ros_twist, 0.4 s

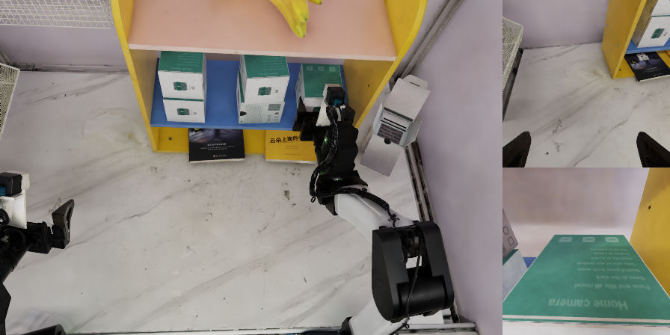R 512 -247 205, 99 0 -15, 0 -100 0, 81. L 257 304 243, 87 -14 -48, -16 -99 0, 94. Camera -4 -15 950, 42 -8 -90, -3 -100 8

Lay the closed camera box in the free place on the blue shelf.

right_twist: {linear: {x: 0.017, y: 0.000, z: -0.027}, angular: {x: 0.00, y: 0.00, z: 0.00}}
right_gripper: {position: 0.068}
left_twist: {linear: {x: 0.000, y: 0.000, z: 0.000}, angular: {x: 0.00, y: 0.00, z: 0.00}}
left_gripper: {position: 0.094}
